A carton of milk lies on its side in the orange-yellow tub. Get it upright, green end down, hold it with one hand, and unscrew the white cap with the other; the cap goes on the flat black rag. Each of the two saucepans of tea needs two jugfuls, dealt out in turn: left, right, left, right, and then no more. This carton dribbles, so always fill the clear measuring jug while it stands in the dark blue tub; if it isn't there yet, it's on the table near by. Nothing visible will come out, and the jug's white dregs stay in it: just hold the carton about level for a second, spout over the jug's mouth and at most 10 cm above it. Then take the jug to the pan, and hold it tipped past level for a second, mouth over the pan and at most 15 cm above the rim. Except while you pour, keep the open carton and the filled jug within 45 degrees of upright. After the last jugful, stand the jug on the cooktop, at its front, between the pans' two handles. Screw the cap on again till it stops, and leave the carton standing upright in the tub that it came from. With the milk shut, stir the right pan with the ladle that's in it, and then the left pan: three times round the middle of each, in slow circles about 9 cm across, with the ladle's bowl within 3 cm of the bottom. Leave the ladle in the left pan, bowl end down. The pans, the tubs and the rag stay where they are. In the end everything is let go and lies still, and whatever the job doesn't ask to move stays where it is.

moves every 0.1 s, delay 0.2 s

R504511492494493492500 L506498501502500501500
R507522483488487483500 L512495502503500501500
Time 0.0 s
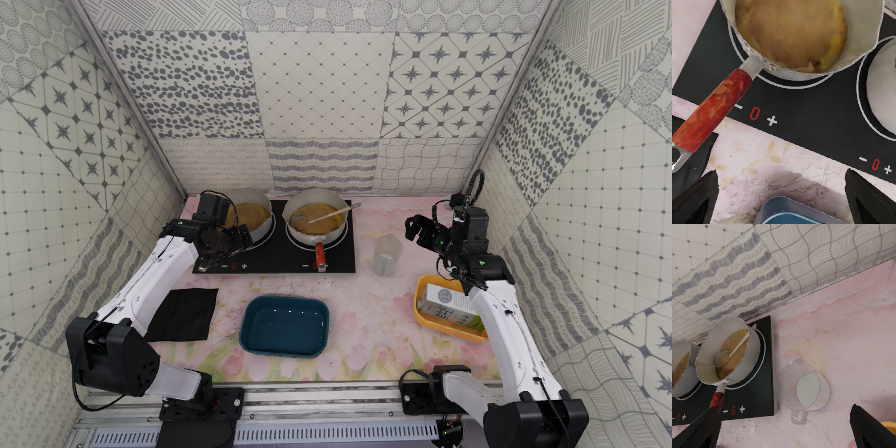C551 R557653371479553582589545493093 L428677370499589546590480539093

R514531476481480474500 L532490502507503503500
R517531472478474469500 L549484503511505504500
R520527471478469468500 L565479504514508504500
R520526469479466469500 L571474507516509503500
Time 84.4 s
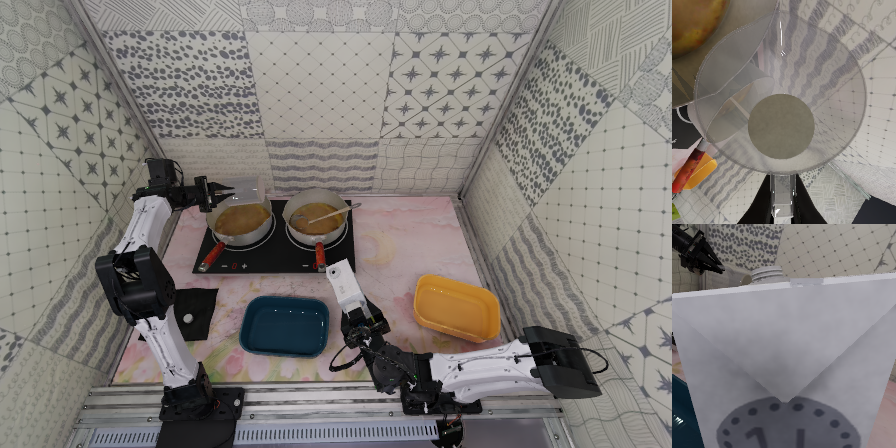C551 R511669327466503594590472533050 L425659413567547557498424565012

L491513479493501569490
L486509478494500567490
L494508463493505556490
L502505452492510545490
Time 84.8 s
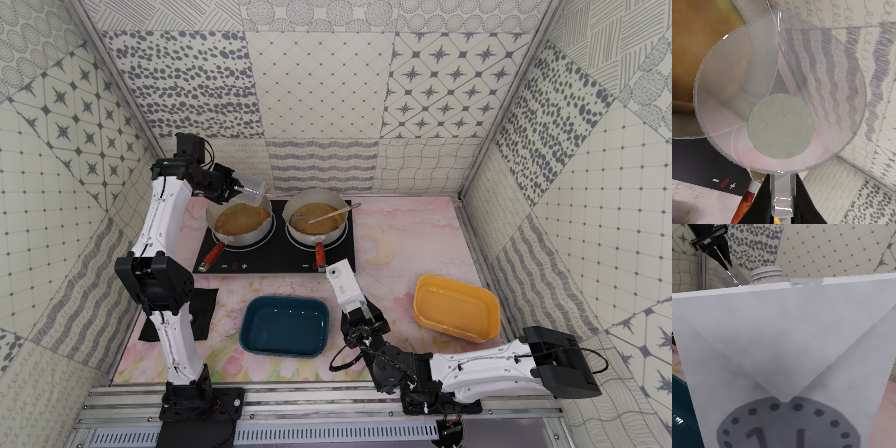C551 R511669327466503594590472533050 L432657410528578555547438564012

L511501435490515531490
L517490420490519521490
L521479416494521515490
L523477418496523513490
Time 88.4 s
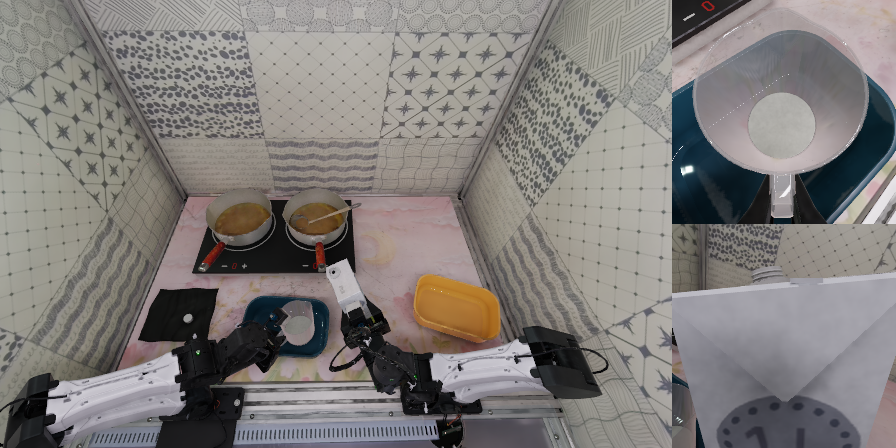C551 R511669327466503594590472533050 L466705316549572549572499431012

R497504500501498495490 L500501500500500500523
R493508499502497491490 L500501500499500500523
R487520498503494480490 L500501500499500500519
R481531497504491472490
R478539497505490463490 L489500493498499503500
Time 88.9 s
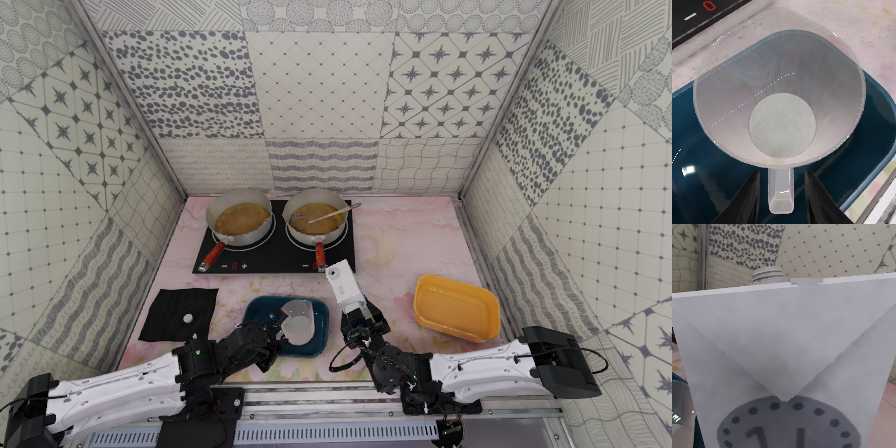C551 R510670327466503594588467533049 L466705316548572549572499431034

R479543498506490458490 L477500487496497507500
R487532500507494455490 L467487480497495507500
R495521501508496453490 L463471476498495506500
R501503503510499455490 L474458478500497500500
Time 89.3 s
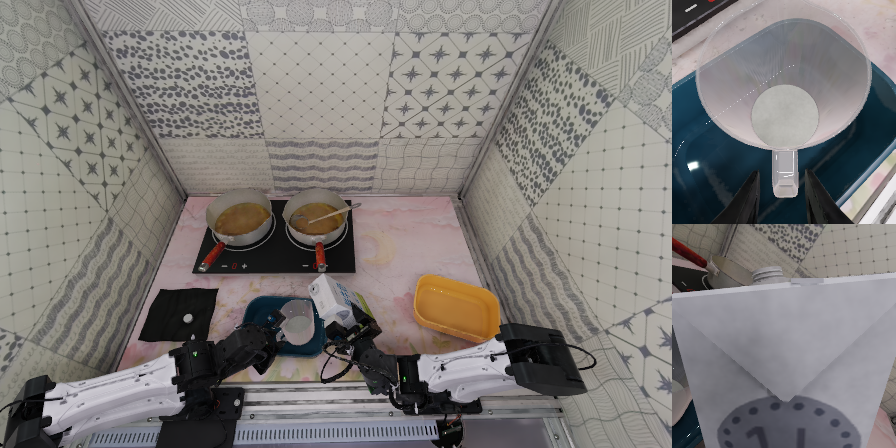C551 R505683326459514590565435539050 L462705313545575548572501431034

R502488504512501457490 L482457482500499497500
R501478504513502459490 L486477490
R502474503514504459490 L487491497499496502500
R501473503514505460490 L489499501499495502500
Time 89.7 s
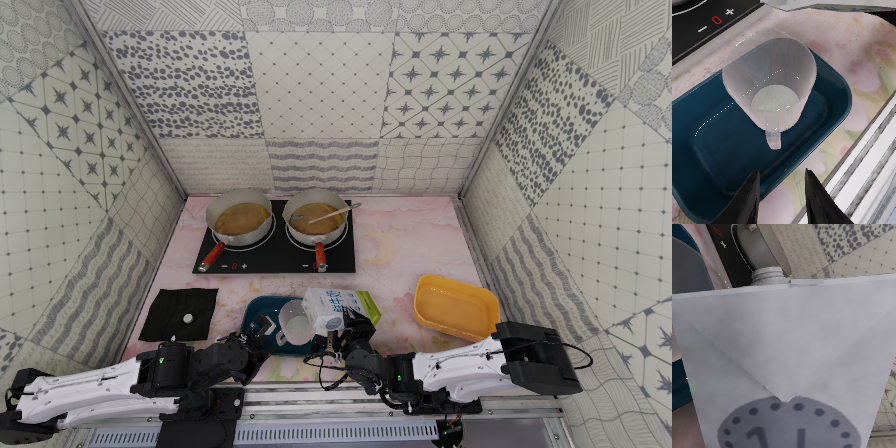C551 R504685326462522590530411535049 L459691305552571547569498427034

R499474501515506461490 L492498502499495501500
R499479501512506470490 L494496502499496500500
R499484501510506478490 L495496502500497500500
R505488503508507485490 L497495501
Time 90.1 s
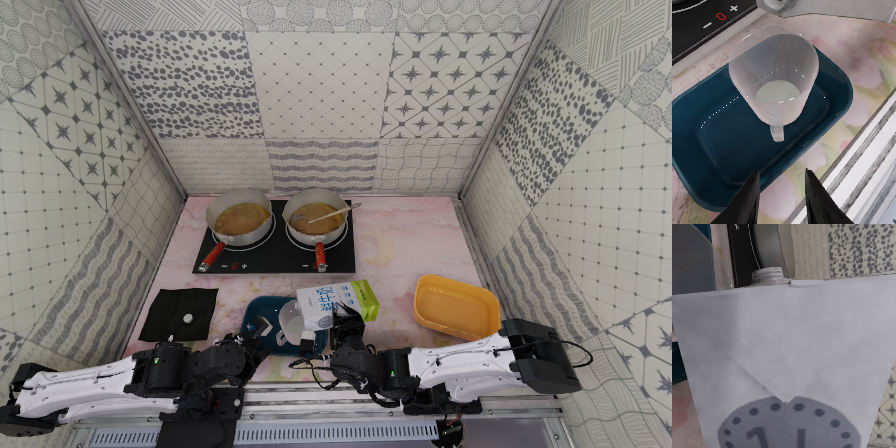C551 R500678325466524591502403526050 L457692305549572548571499429034

R508489504507508490490 L498495501
R510488505507508493490 L499497500
R510488505507508495490
R510487505507509496490
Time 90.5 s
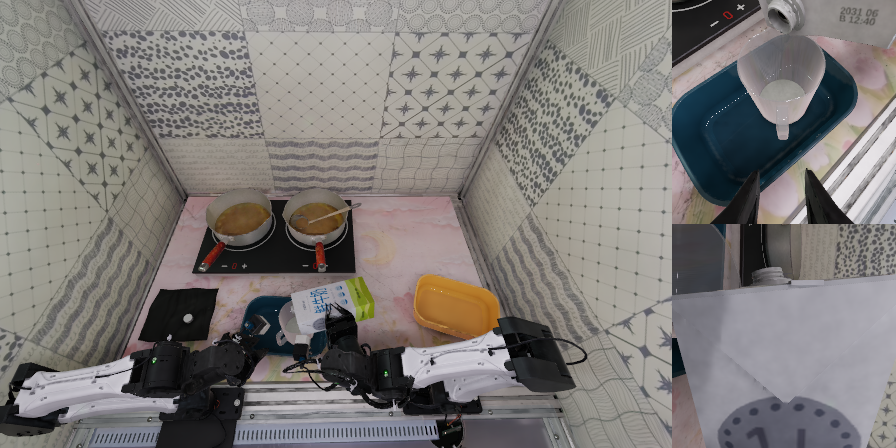C551 R499678325466525591493403525050 L456691306548572549572499431034

R510487505507509497490
R509488505506508497490
R509490504505507498490
R508494503504506498490
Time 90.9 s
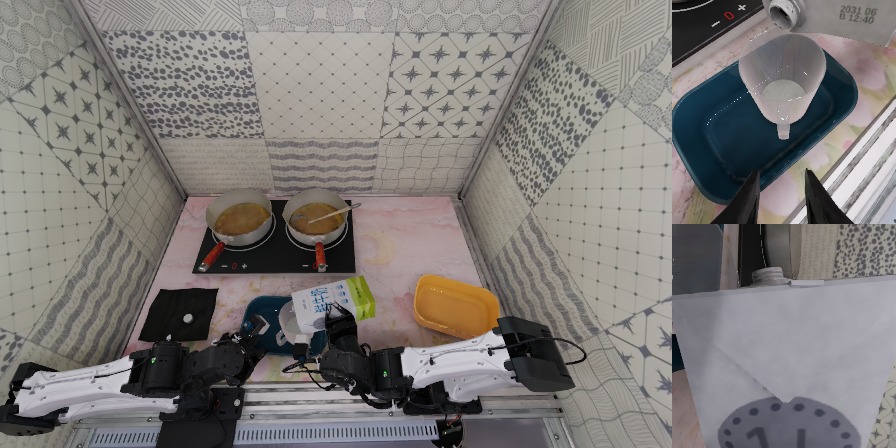C551 R499676325469524592492403522050 L456691306548572550572499431034

R507497502503504498490
R505499501502503498490
R502501501
hold
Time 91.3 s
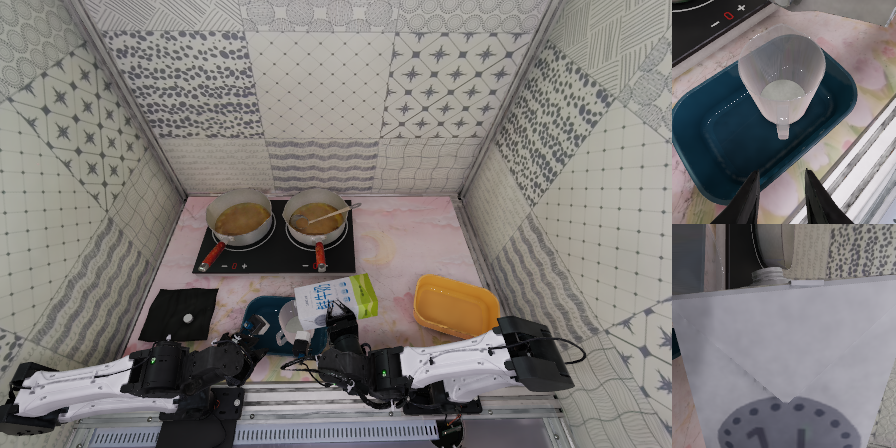C551 R501675326474521594491402519050 L456691306548572549572499431034

hold
hold
hold
hold
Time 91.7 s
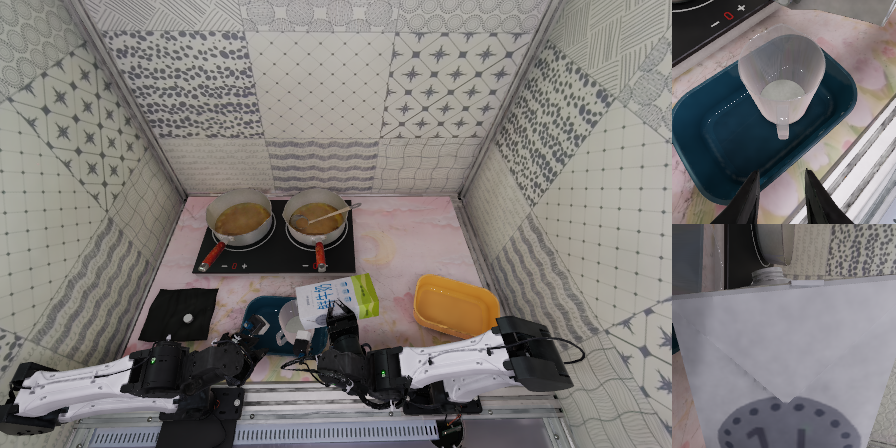C551 R501675326475520595490402518050 L456691306548572549572499431034

R499500500496499514490
R498500500493498527490
R501504501489498544490
R505510502485497557490
R506515502484497562490
R502514501483497564490
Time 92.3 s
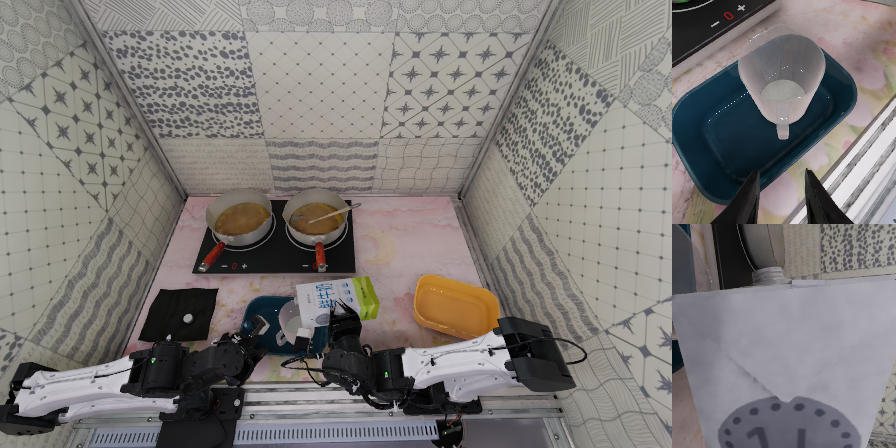C551 R502676326470519594516404524049 L456691306548572549572499431034

R500506498486498560490 L511500504500502497500
R501498498487498557490 L522501508501504494500
R507484498490500552490 L531512516501504494500
R513475499492502547490 L535527521501504496500
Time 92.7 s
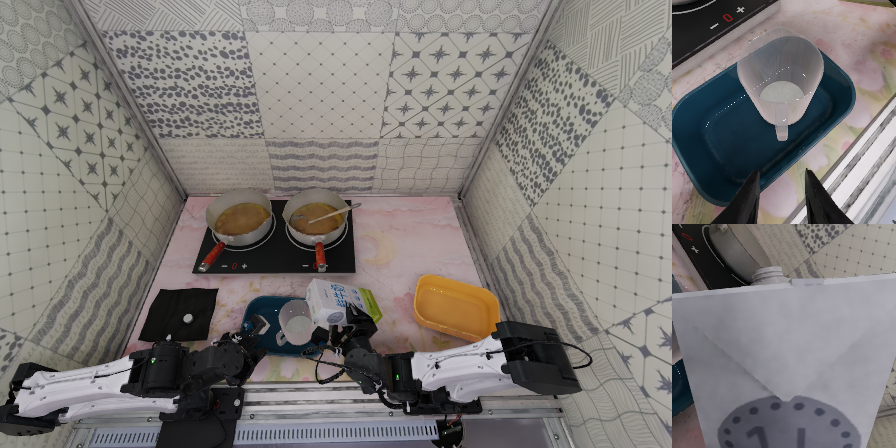C551 R506681327467514593559426533049 L458689307550570550573497431034

R515467499494502543490 L530535520500504499500
R515465500496503539490 L525532517500504499500
R508475499497500529490 L518522511500504499500
R501484497498497521490 L511518507499502500500
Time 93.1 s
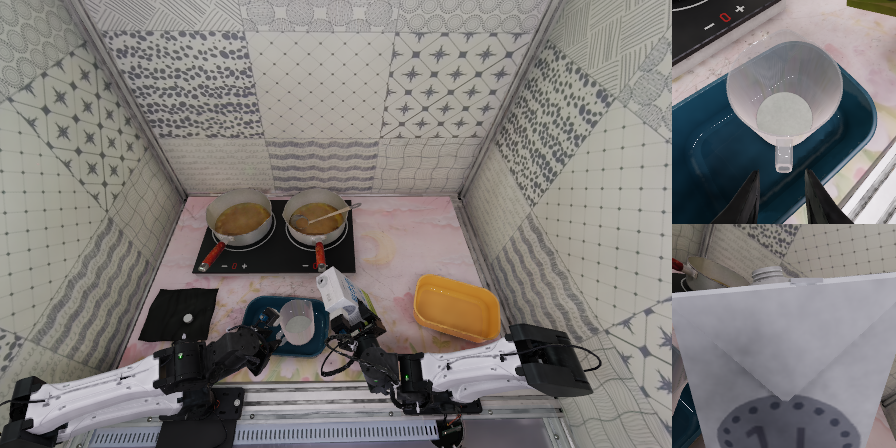C551 R511673328470506595585456530050 L464700314547572551574499433034

R494491496499493514490 L507512503
R490494495499491511490 L504509500
R489495495499490510490 L502508499
R489496495499490509490 L500508498
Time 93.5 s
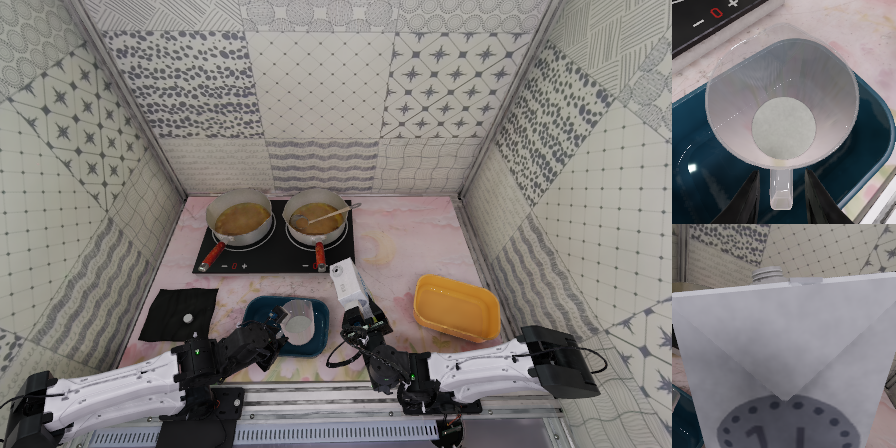C551 R514670329475504597590465525050 L466702316548572551574499432034

R488496495499490508490 L499509498
R488497495499490507490 L499510498
R488498495499490506490 L499508498
R488499496500491505490 L500504498
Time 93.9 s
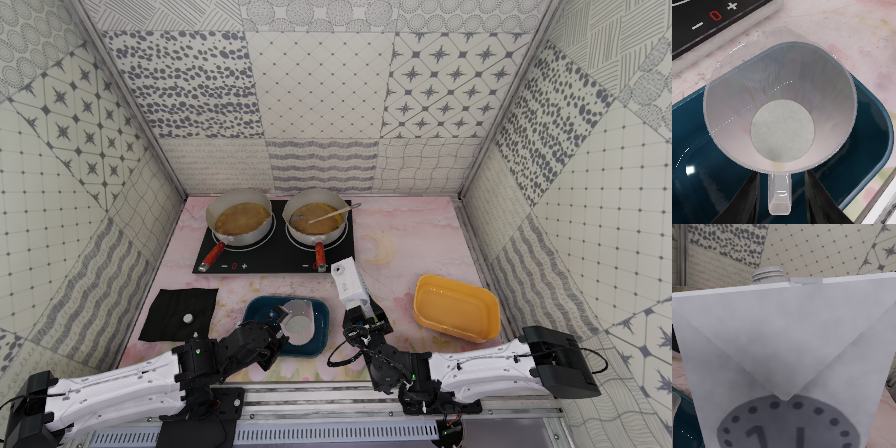C551 R514669329475503597591468525050 L466703316548572551574499432034

R490501497500492503490 L501502499
R492503497500494500490
R494504498500496499490
R497503499
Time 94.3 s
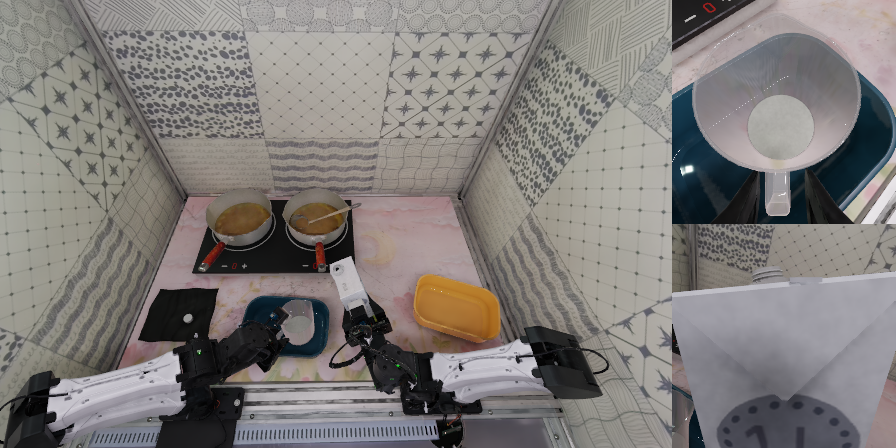C551 R512668328469502595591473531050 L467704316548572549573498431034

R498502500
hold
hold
hold
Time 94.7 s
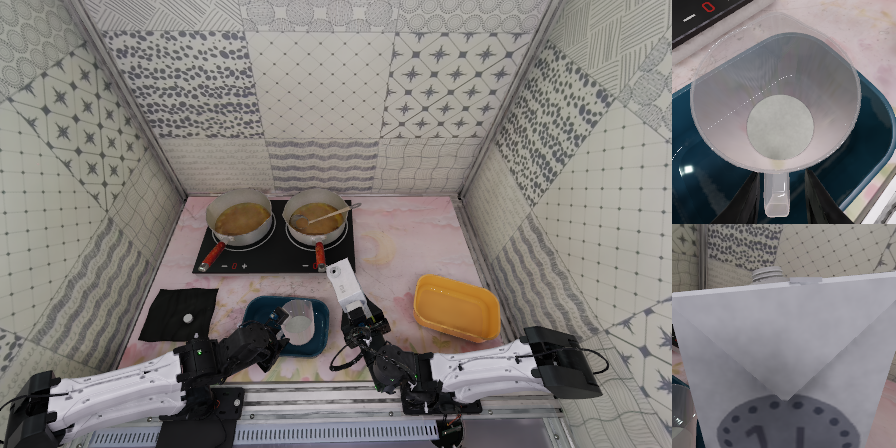C551 R511668327466502594590473533050 L467704316548572549573498431034

hold
hold
hold
L499500500500500500466
L499500500500500500466
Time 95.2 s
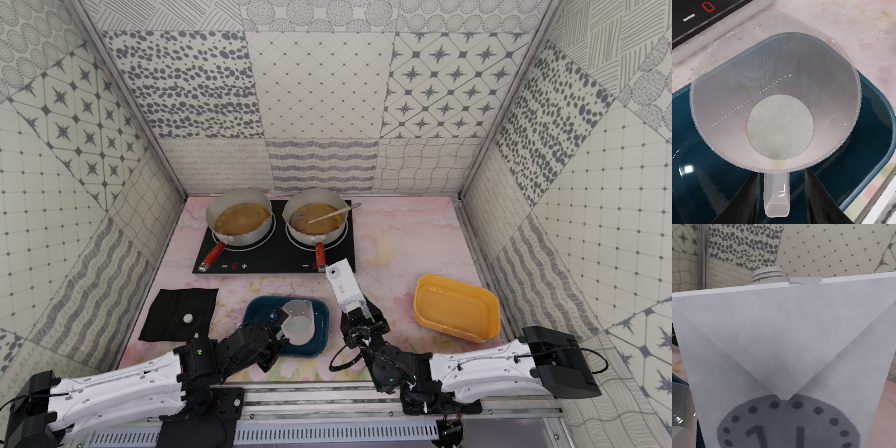C551 R511669327466503594590472533050 L467704316548572549573498431034

L500500500500500500485
L499500500500500501488
L499500500500500501488
L499500500500500500488
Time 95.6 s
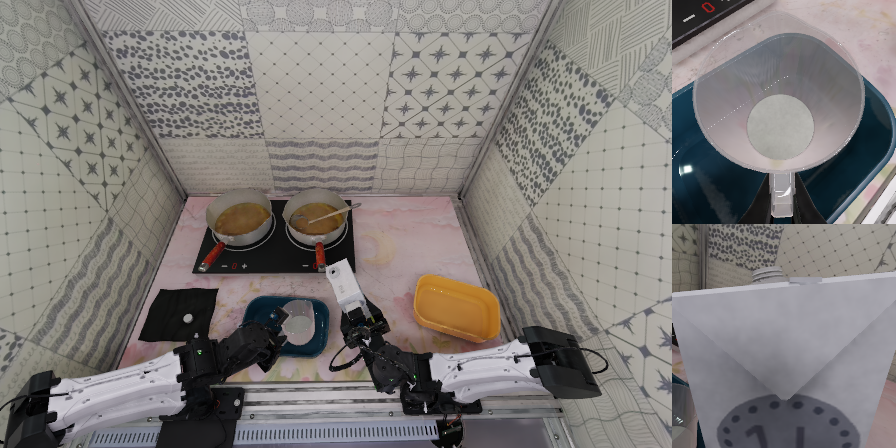C551 R511669327466503594590472533050 L467704316549572549573498431012

L495496498499500503490
L491493496498500506490
L490473496497500506490
L491454496497500506490
L497435503497496500490
L502427510497492495490
L503435522494482493490
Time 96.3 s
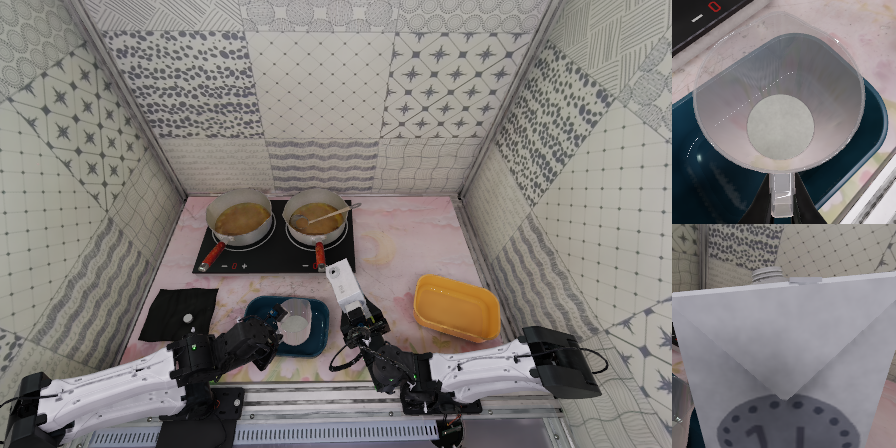C551 R511669327466503594590472533050 L465693315545575548573500431012

L504444531490475492490
L505453543487466490490
L506455552486461487490
L509455560487458486490
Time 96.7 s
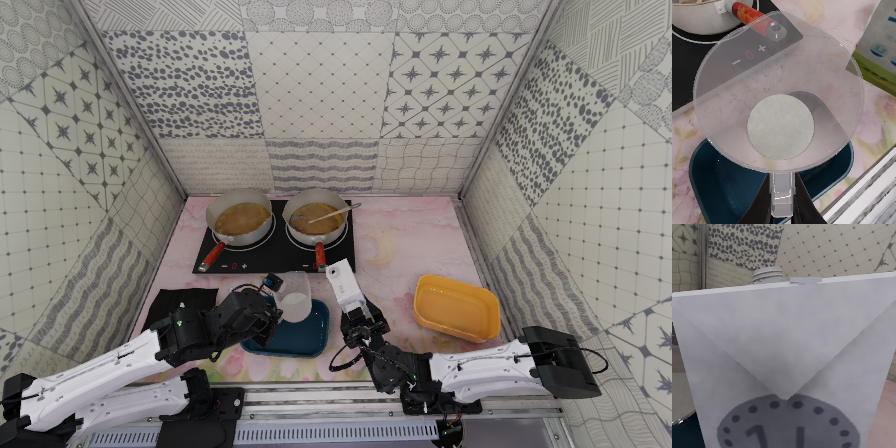C551 R511669327466503594590472533050 L467674326539576552586491449012

L510453564488457485490
L515457570491460484490
L516464574494463484490
L518476577499468483490
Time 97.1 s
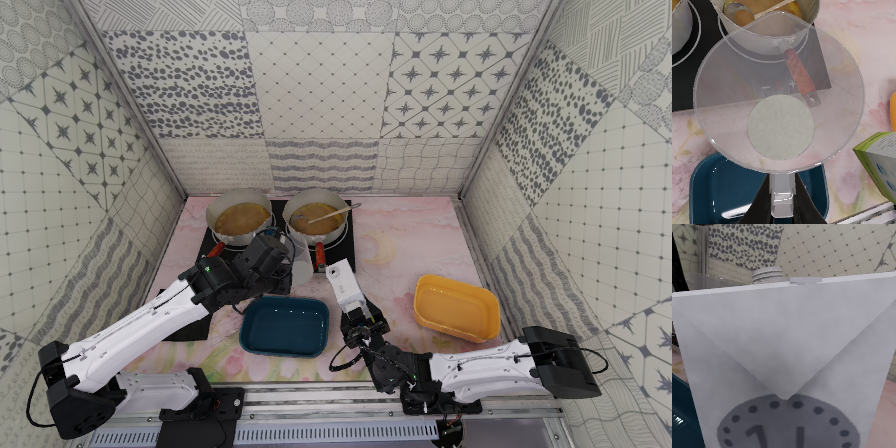C551 R511669327466503594590472533050 L473660348526579556597476490012

L521483580503472483490
L525494581508476483490
L531497586513479482490
L535502587516482480490
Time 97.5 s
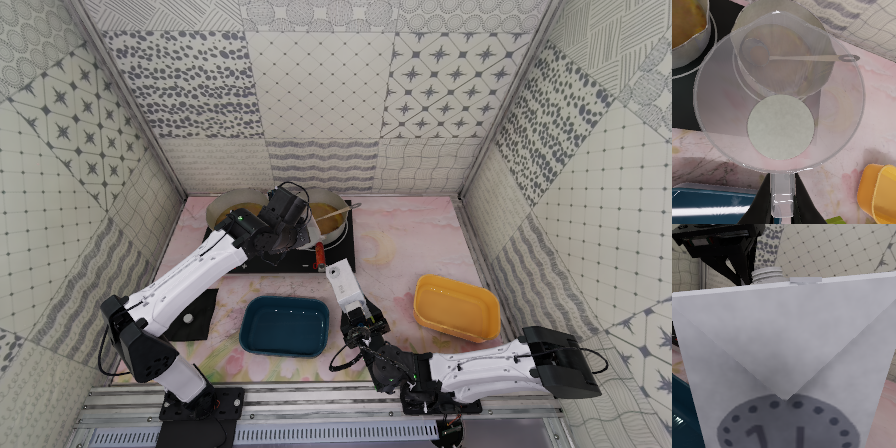C551 R511669327466503594590472533050 L479658374519578560591464518012

L538502589518484478490
L539493580520487470490
L539483571521490462490
L534468550522494450490
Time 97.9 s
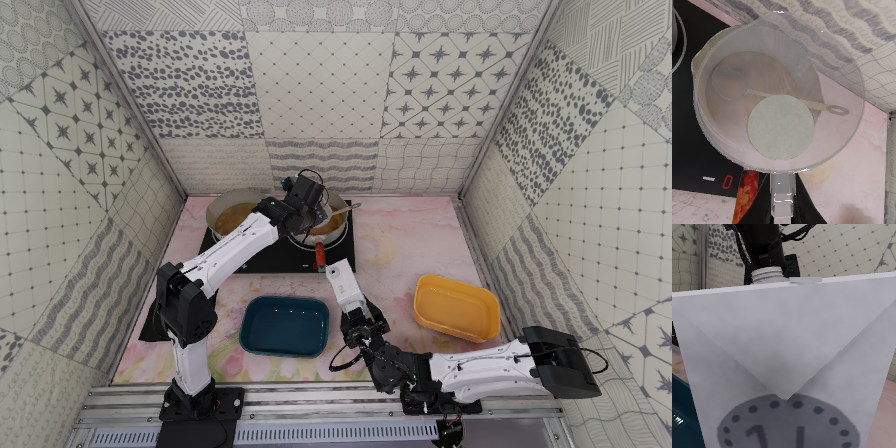C551 R511669327466503594590472533050 L488668398519569570582450528012

L530462535522498443490
L523463521521501439490
L518447514523502437490
L513431508526502434490
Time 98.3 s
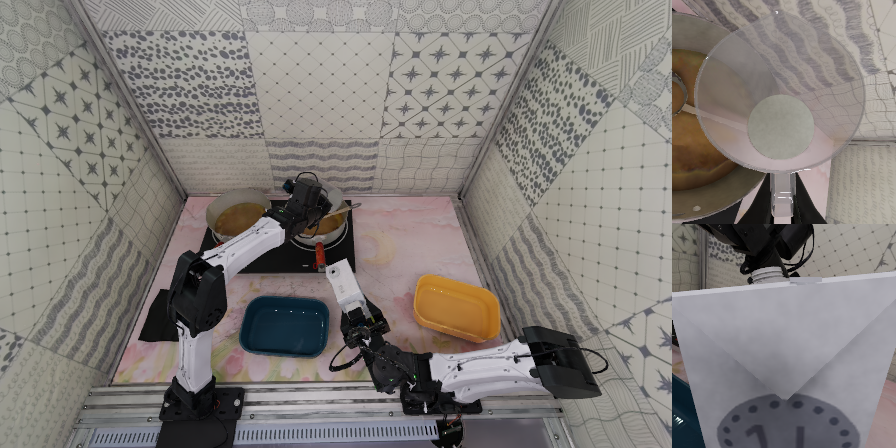C551 R511669327466503594590472533050 L494675410536550579553419527012

L508423504528501434490
L503431500526501439490
L500445497523501446490
L501466499516502461490
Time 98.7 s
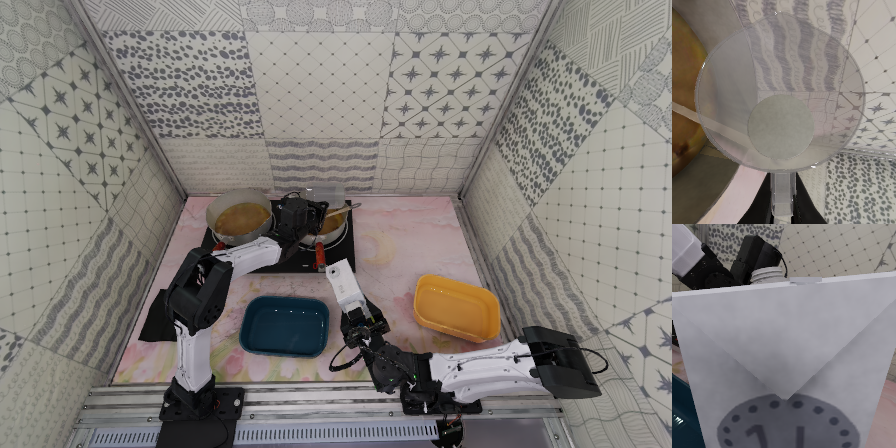C551 R511669327466503594590472533050 L494671412549515586504401515012

L502489499509502475490
L502491499506502485490
L502486498506502490490
L502482498506502492490
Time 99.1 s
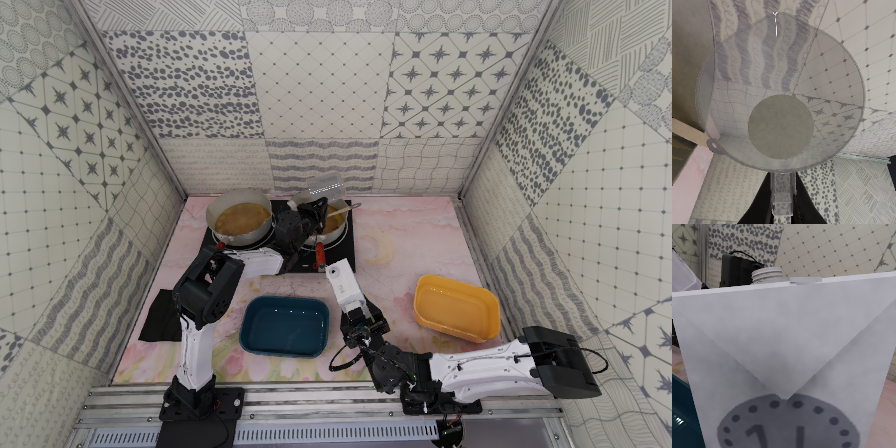C551 R511669327466503594590472533050 L494670412549495587478403507012

L502484498506502494490
L502487499505502495490
L502488499504502495490
L502491499504502496490
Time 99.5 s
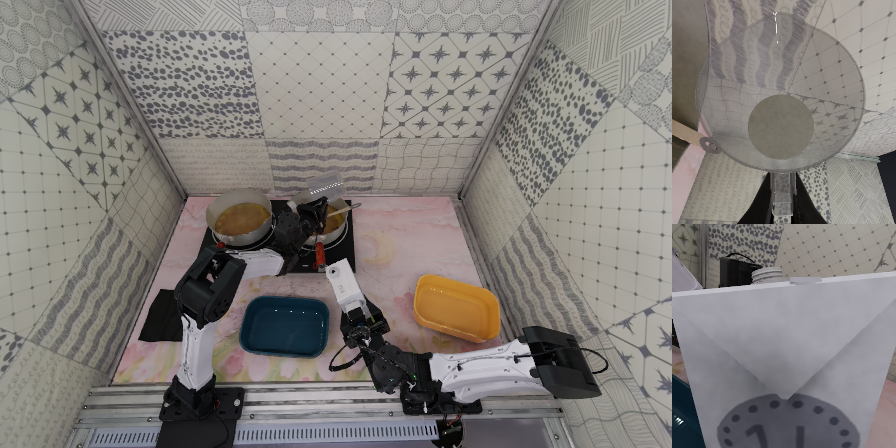C551 R511669327466503594590472533050 L494668412549491587475403505012

L502494499503501497490
L501497500
hold
hold
